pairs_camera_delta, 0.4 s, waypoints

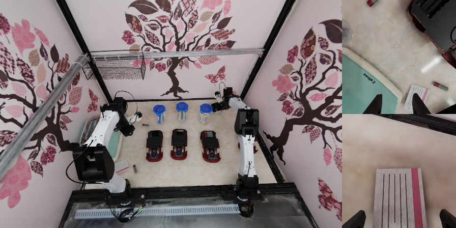R 375 -49 1121, -12 18 98, 95 -25 17, 91. L -250 105 815, 2 51 86, 73 58 -36, 39. Camera 860, -3 -65 -76

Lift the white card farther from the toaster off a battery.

R: position x=-3 y=+9 z=+8 rotation rx=-0.9 ry=-0.3 rz=+0.2 grip=+1 | L: position x=+0 y=+0 z=+0 grip=-1
